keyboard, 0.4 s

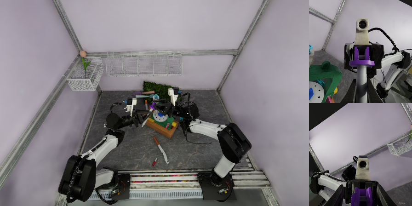R 2 516 409, -92 -39 4, -17 49 86, 49. L -28 559 385, 95 -18 26, 14 -49 -86, 13. Camera 888, 0 78 63, 100 0 0

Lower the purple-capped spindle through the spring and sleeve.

R> x1 L> x13
